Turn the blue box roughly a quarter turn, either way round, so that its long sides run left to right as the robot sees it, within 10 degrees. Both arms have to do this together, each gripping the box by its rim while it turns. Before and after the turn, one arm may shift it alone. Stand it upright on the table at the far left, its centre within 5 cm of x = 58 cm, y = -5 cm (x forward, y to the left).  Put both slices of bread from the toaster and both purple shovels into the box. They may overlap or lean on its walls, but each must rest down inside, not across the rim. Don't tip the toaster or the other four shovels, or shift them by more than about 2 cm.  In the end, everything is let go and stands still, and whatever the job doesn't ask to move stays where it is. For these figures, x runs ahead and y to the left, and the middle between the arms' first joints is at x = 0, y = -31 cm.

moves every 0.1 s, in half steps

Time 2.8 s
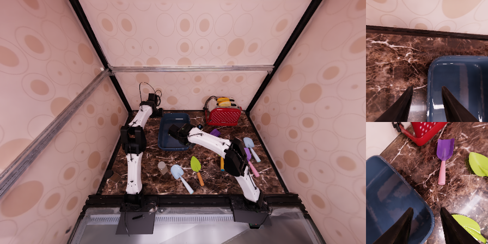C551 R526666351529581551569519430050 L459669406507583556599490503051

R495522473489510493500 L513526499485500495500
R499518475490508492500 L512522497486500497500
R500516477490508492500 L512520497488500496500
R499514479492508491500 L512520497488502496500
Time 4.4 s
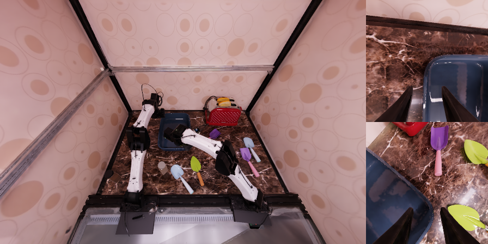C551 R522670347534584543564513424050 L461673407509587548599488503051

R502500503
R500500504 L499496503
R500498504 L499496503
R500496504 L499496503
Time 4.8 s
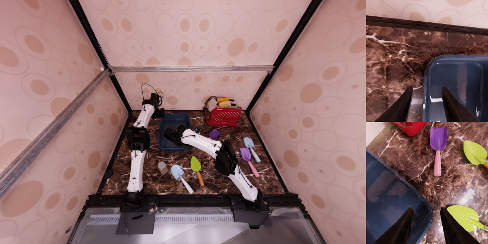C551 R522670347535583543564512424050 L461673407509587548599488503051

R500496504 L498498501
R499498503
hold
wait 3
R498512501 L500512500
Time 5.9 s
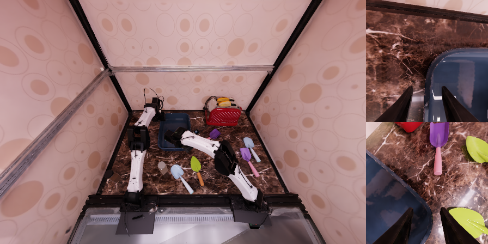C551 R522676347535583543564512424050 L461684405509589544599488504051

R494526499 L505486511511502498500
R494524499 L506476513513502499500
R497528495 L506474513512502500500
R499532494 L504478507509502499500
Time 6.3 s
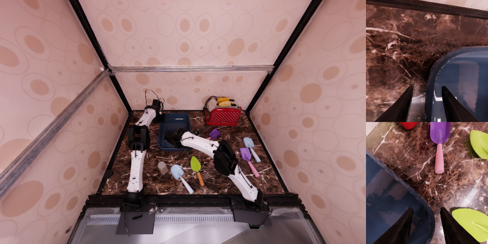C551 R522678347534583544564514424050 L461687405509589545599488503051

R500532493 L506476506509502499500
R497532492 L506482506509502499500
R497532492 L507482503507502500500
R497528492 L506474506509502499500
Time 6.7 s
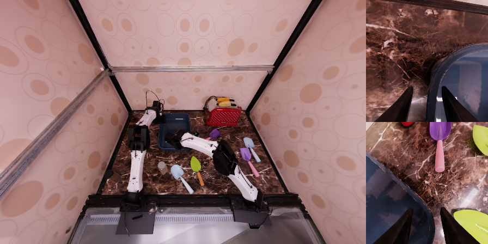C551 R522681347534583544563514424050 L461690405509589545599488503051

R499524494 L507466507509502499500
R500520493 L506466506509502499500
R502518492 L506462506509502499500
R502516492 L505462504507502500500
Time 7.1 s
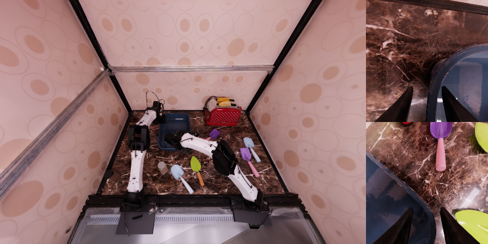C551 R521682347534583544563515424050 L461691406509589546599488503051

R502516492 L505460504507502500500
R500512493 L505460504507502500500
R501508494 L505462504507502500500
R502504496 L502470503506502499500
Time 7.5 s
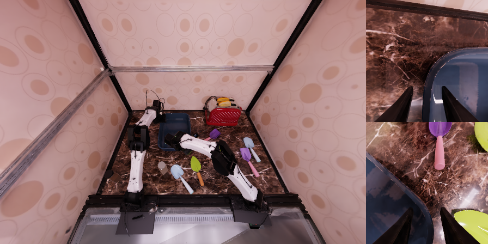C551 R522684346535583544564513424050 L462687406510587548599488502051

L501484502
hold
L498512497
L498512497
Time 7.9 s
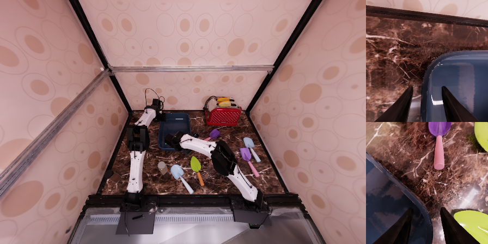C551 R522684346535583544564513424050 L462685406510586549599487501051

L498514497
L499510498
L498508501
L498506501
L500506500
L500506500
L500506500
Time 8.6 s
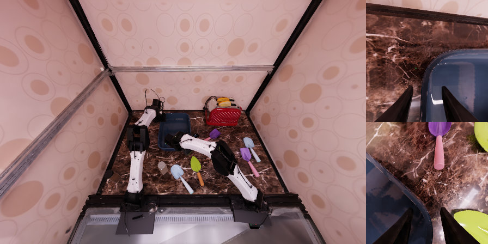C551 R522684346535583544564513424050 L462685406511587549599487501051

L500506500
L500506500
R498498501501502502460 L500506500498500501460
R500498500501502502460 L500506500498500501460
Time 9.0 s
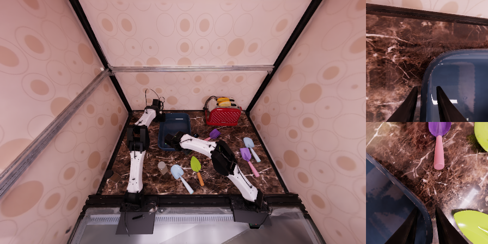C551 R522684346535583544563513424022 L462685406511587549599487501022

R498498501501502502469 L500506500498500501468
R500500500498500501487 L500506500498500501489
R498498501497496499489 L504504500
R497498502499496498489 L504506500
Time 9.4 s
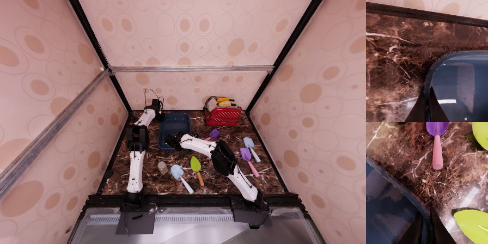C551 R522684346535583543561514422012 L462685406511586549599486503004

R498498501499496498489 L503504498
R498498501 L503504498
L503504498
L503504498
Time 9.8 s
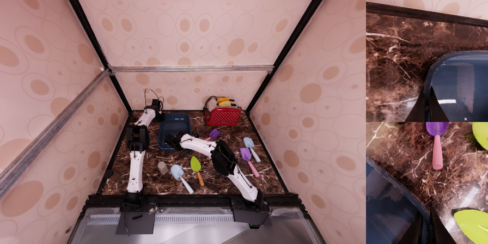C551 R522684346535583543561514422012 L462685406511587549599486503004

L502504499
L503504498
L503504498
L502504499
L502504499
L502504499
L501504497
L502504499
L501504497
L501504497
R497486499 L502490499
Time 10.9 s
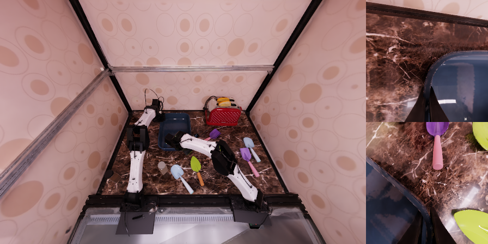C551 R522684346535583543562514422012 L462685407511587549599486503004

R497470499 L501476497
R504462507500488500490 L492466486499494503498
R511458514502480499490 L481458477501486502498
R522458528504466500490 L464456457503470501498
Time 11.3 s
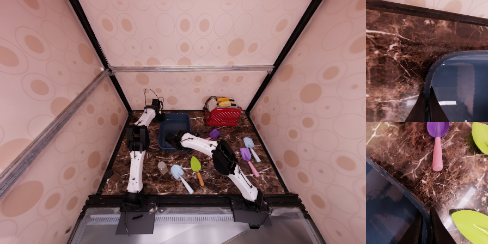C551 R523683346534584542564511424012 L461685405510587547599486506004

R528454537506452501490 L446452435504456502498
R518456533507460503490 L451450448504464502498
R512460546509456504490 L445450449507460503498
R511468559512454504490 L441454447509456504498
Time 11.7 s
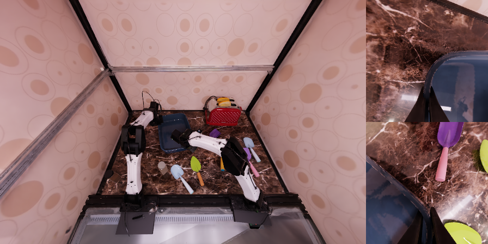C551 R529681350526585545578508438012 L457685396501589546596486525004

R511470564513446506490 L439458427509448504498
R505466570511442507490 L435452422509444506498
R498466577512440509490 L439454420509442506498
R494468581512440509490 L442456421509442506498
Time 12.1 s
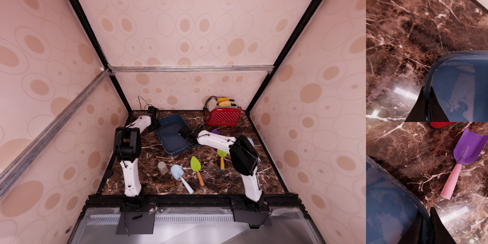C551 R533681358514586549592507461012 L451684383488589544586487549004

R487468581514440510490 L447456418509442506498
R481468580512440511490 L452456415509442506498
R476466579512440511490 L460458412509442506498
R473466578510440513490 L466460411509440506498
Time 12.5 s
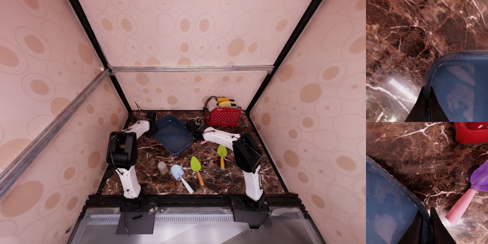C551 R533681369499586550599508488012 L448683371476589539570488571004

R463468577510440513490 L469462411507440507498
R453468581508438514490 L469462411507438507498
R439474580508438516490 L467464410506436510498
R431478575506438517490 L473468406505436511498
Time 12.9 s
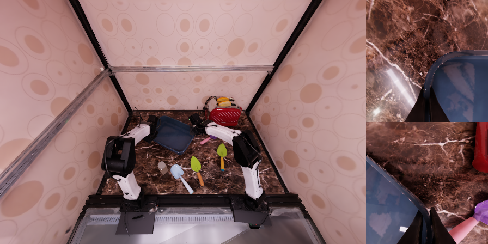C551 R530679381486586548598507516012 L448682360466589531548488587004

R427480569506438517490 L480470407505436511498
R421478563503438517490 L484470406505436511498
R418482553502440518490 L490474408504438510498
R419484543501444516490 L490478415502442511498
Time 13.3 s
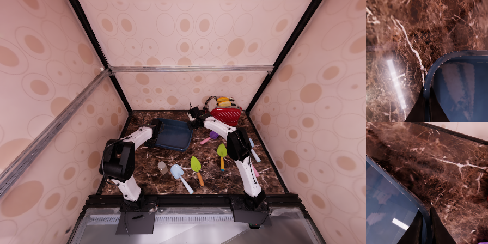C551 R523679394473586543590508543012 L450682350458588521522487597004

R427486526499454517490 L489480425502452511498
R436494514498464515490 L486488436499462510498
R442498505498470515490 L484492444499468510498
R446500500499476517490 L480492453499474510498
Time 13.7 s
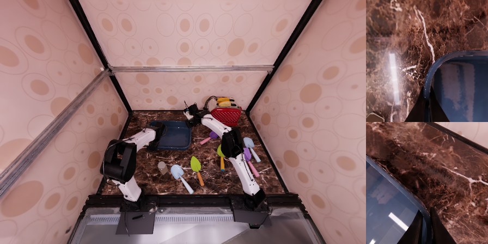C551 R517681398467586537583508556012 L452683344455588514507488599004

R451498500499478517490 L479492462502476511498
R456498497499484517490 L476494468502482511498
R460504492496486517490 L473498472501484509498
R465508489496490517490 L473502475498488508498
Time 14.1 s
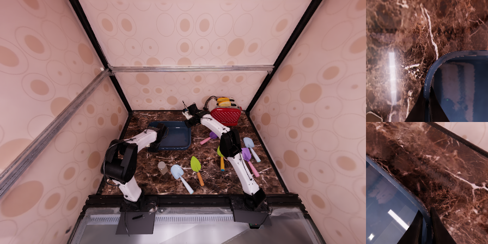C551 R516682400465586537580507560012 L453684342454588513502487599004

R465512486494492518490 L473506475498490508498
R465514486493492516490 L473506475498490508498
R467514485493492516490 L473504475495490508498
R469510484492494514490 L474504474494490506498
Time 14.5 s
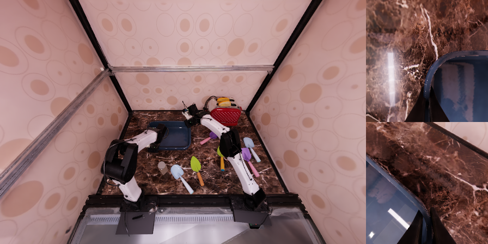C551 R515683400464585538579507560012 L453685343453587514502485599004

R469510484492494514490 L474504474494490506498
R469510484492494514490 L474504474494490506498
R469510484493494516490 L474504474494490506498
R471508483492494514490 L474504474494492506498
R475504483492494514490 L481502477493494504498
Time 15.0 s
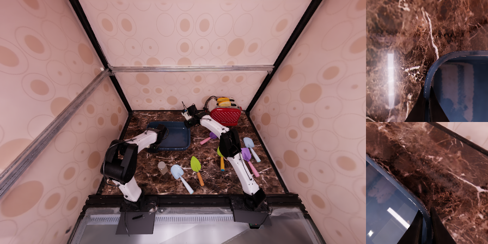C551 R514684400462585537579508561012 L452685342451586514501485599004

R479500485493496511490 L486502478494494501498
R483500487493496511490 L488502481494496501498
R483500487493496511490 L488502481494496501498
R485500488492496510490 L488502484494496501498
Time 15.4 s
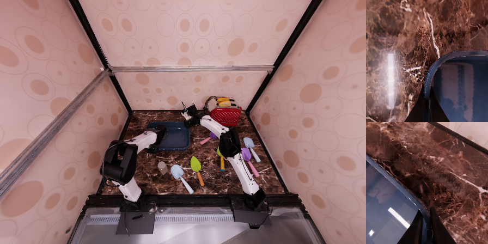C551 R513684400461585537578509561012 L452685341451586514501485599004

R485500488494496509490 L489502486494496501498
R488500489494496509490 L490502487494496501498
R489500490495496508490 L490502487494496501498
R489500490494496506490 L491502489494498501498
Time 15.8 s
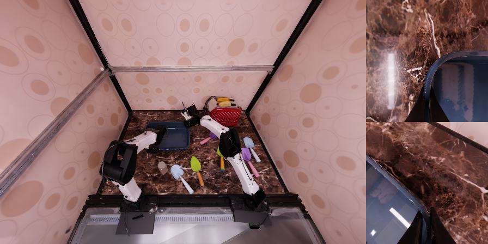C551 R513684399460584536578511561012 L451685341451586513500485599004

R492500491496496505490 L493502488494498501498
R492502491496496505490 L494502490494498501498
R495502491 L495502491
R496502493 L495502491
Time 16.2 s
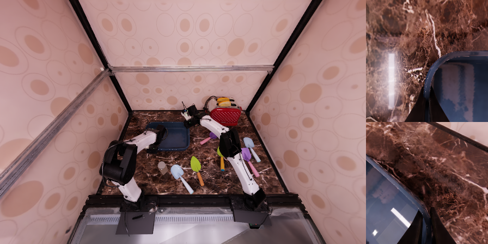C551 R512684399458584536578513561012 L451685341451586513500485599004

R496502493 L496502493
R497502492 L496502493
R497502492 L496502493
R497502492 L496502493
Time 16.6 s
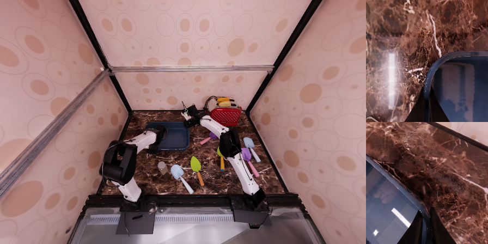C551 R512684399458583536578513561012 L451685340451586512499486599004

R499502494 L497502495
R499502494 L497502495
R499502494 L497502495
R499502494 L497502495
R499502494 L497502495
R499502494 L497502495
R499502494 L497502495
R499502494 L497502495
R500500496 L497502495
R498500497 L498502497
L497502495
L497502495
R498500497 L498502497
L498502497
L498502497
L498502497
L498502497
R498500497499498498537 L498502497
R498500497499498498537 L498502497
R506500506501508497526
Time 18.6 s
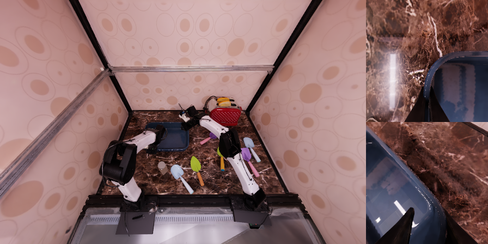C551 R508685394452584525568517571047 L449685340450586511499487599004

R523496537507528496500 L506502499
R525494541507532496500 L509502499
R525494541507532496500 L507500500
R525496541507532496500 L507502500
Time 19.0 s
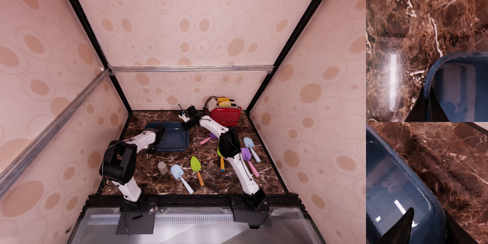C551 R508684393452584525568518571048 L449685340450586510499488599004

R537470529507530496500 L507502500
R548444517509528495500 L507502500
R566408499509522495500 L504502500
R581362490511520495500
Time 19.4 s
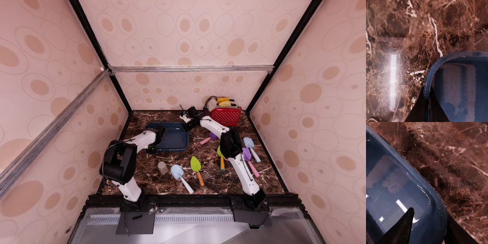C551 R511683391454585524571519568048 L449685340449586510499488599004

R570362503515518498500
R590364505520516502500
R615390499520512502500
R631420494519510500500
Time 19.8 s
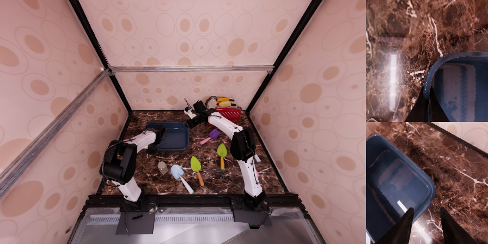C551 R520666387451583529571518568048 L449685340449586510499488599004

R625418507525508503500
R609414512529506505500
R575428515526504505500
R575432510524504504500
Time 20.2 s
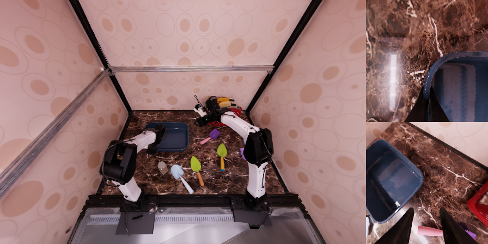C551 R534658387448578534570516570048 L449685340449586510499488599004

R582434508524504504500
R599432500524504504500
R583436505523508502500
R585434508523506502500
